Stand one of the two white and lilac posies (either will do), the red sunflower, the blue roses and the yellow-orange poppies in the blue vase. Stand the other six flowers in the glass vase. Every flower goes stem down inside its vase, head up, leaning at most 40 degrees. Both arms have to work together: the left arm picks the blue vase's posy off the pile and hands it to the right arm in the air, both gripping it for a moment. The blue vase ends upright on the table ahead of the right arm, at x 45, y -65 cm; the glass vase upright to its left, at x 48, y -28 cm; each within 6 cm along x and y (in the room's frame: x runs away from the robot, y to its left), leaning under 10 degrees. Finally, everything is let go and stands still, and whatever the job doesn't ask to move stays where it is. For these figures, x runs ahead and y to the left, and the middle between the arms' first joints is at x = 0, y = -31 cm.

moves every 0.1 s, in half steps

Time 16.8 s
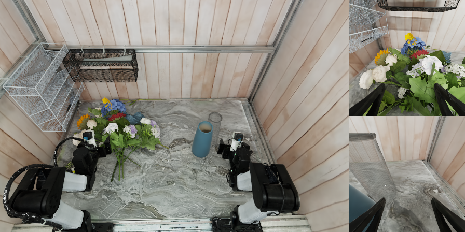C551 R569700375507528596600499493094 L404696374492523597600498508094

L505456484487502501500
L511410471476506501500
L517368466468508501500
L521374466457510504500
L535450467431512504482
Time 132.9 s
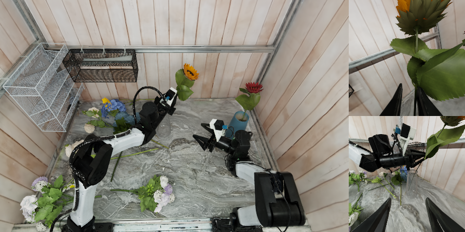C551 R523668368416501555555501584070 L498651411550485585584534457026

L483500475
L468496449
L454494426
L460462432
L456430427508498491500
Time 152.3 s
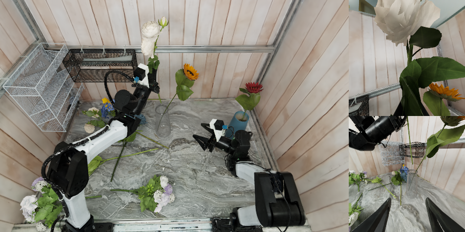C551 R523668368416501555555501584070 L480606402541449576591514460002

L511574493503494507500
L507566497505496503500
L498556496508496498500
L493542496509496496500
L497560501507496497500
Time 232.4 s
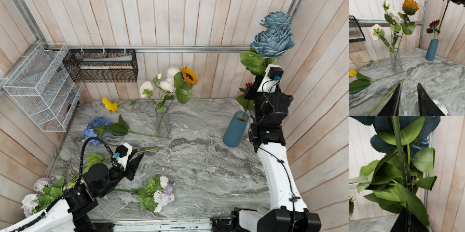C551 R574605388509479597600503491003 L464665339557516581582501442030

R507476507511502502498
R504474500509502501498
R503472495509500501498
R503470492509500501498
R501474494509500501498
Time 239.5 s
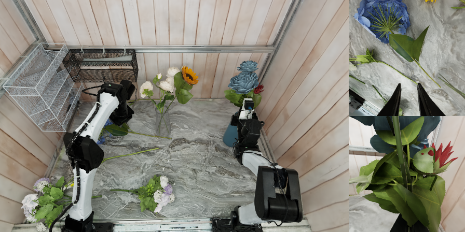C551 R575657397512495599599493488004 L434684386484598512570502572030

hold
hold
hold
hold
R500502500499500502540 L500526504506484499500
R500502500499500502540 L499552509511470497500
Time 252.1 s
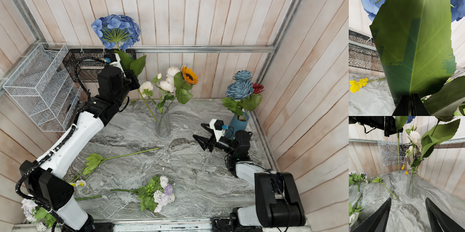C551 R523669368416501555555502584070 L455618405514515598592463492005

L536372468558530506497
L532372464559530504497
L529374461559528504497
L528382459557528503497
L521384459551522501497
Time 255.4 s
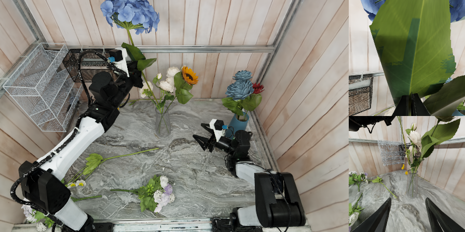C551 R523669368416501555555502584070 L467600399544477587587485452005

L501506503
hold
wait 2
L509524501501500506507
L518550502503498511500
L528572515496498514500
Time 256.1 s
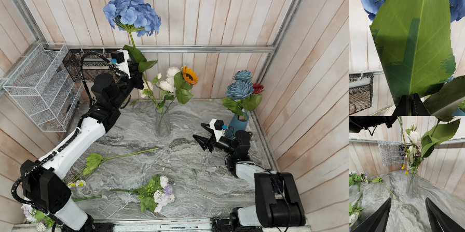C551 R523669368416501555555502584070 L468605400544480587587487453005

L533584530490500515500
L539578536489502514500
L538580538485502512500
L535576534484502514500
L536570529485504512500
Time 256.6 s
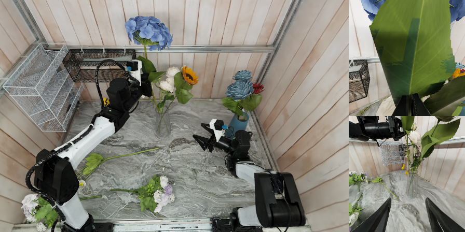C551 R523669368416501555555502584070 L474621407546492588588488453005

L531566522488504511500
L529570518489502510500
L528574515489502510500
L529582514489504510500
L524586510489504510500
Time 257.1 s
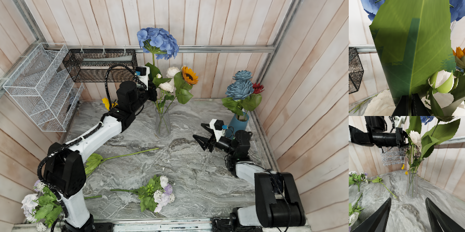C551 R523669368416501555555502584070 L478636412547503588588489453005

L522588507489502510500
L516564501495502508500
L515552498499502506500
L514542497
L513542499501502503500
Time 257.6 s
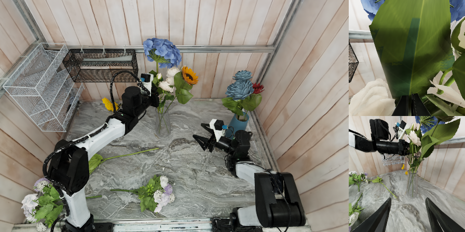C551 R523669368416501555555502584070 L480647413548510587588489453005

L513536499
L513534499
L512530496
L512532496501502503500
L511532497
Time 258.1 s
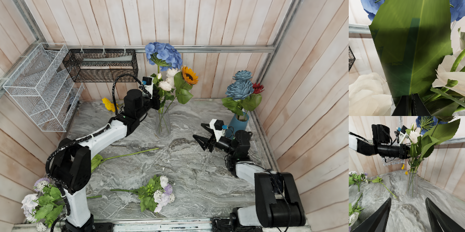C551 R523669368416501555555502584070 L481651413548511587588489453005

L511532497
L509534496500500504500
L510530495
L510526495
L509522496
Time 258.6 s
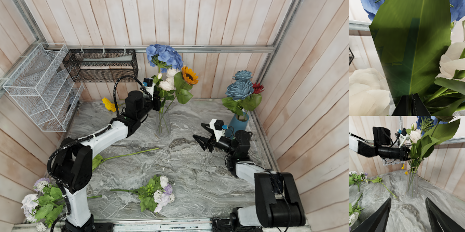C551 R523669368416501555555502584070 L481653413548512587588490453005

L508522495
L508520495
L508520495
L507516497
L504512498
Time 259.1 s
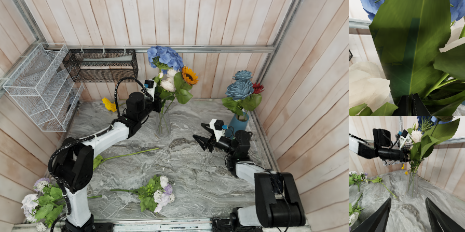C551 R523669368416501555555502584070 L482655413548512587588490453005

L501508498
L500506500
hold
hold
hold
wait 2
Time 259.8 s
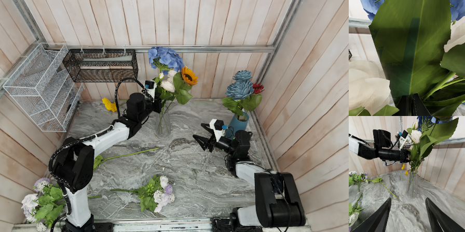C551 R523669368416501555555502584070 L482656413548512587588491453005

L500500500498502499522
L500500500498502499522
L500500500498500499513
hold
hold
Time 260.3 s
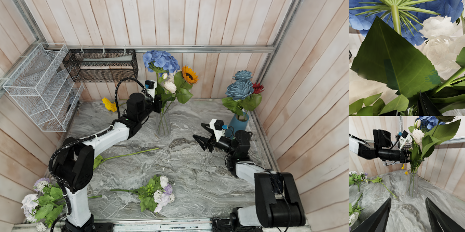C551 R523669368416501555555502584070 L482656413548512587588491453026

hold
L485494474
L471488449
L458480424
L461446433508500495500
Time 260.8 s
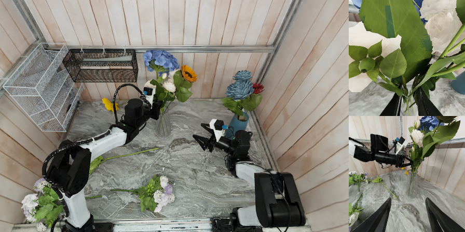C551 R523669368416501555555502584070 L480663407548519586588491453026

L460422432511500493500
L454426431509498494500
L450446422505496496500
L442458423497488498500
L433468430491480499500
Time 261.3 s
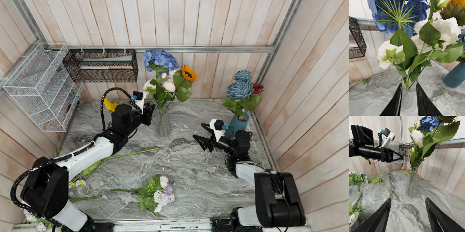C551 R523669368416501555555502584070 L471654392547517587588490454026

L442478450490480501500
L433494456483470504500
L425510458475462506500
L413522450467454508500
L406520446467452508500
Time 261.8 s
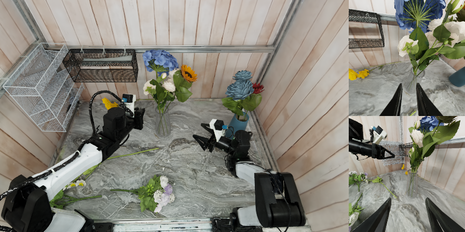C551 R523669368416501555555502584070 L460654384530529591595488472026

L403520444466450509500
L400520445466448509500
L400514445466448509500
L400504442469446509500
L401500443470446507500
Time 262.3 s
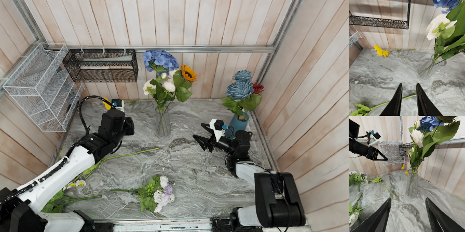C551 R523669368416501555555502584070 L445660375502550587600492502026

L403502440470446507500
L408506443471446505500
L414512446470446503500
L422518451472446499500
L430524457472444496500
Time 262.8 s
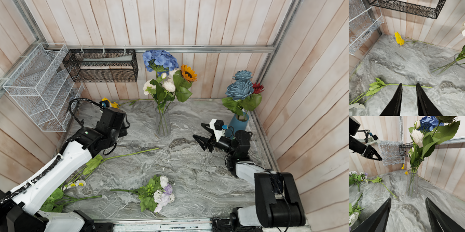C551 R523669368416501555555502584070 L435661368483563576596493527026

L437528461474442493500
L443526467476442490500
L449524468481442486500
L454522471482440484500
L459520472483440482500
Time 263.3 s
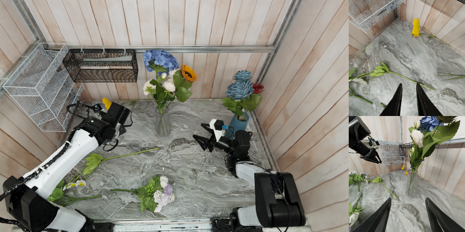C551 R523669368416501555555502584070 L429667366468576557580489559026

L462520474483442482500
L464524471481442481500
L468526468479444480500
L471526468480444478500
L472526466479444477500
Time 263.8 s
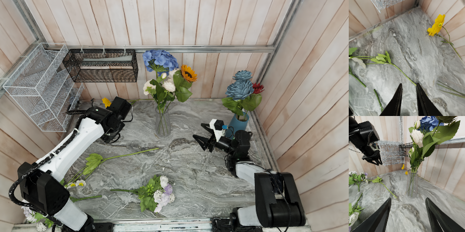C551 R523669368416501555555502584070 L426672365465585540554484582026

L473524464479444477500
L475524465478446479500
L477526462476446478500
L477526462476446478500
L478526460474446477500
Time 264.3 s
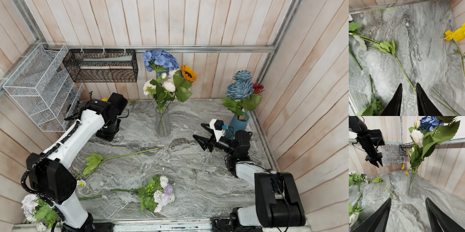C551 R523669368416501555555502584070 L423677365470593523523484596026

L479524461474446477500
L484516462478462486500
L487514461478464486500
L488512459478466486500
L483512463478466486500
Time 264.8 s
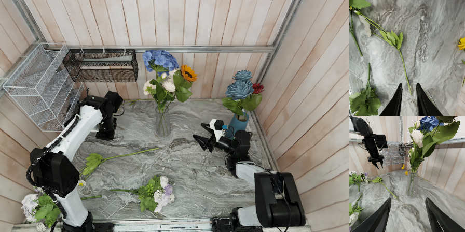C551 R523669368416501555555502584070 L422680364479597511498488599026

L483514463477464488500
L486514463476464485500
L488514462476464485500
L488508462478474491500
L491502461482484496500
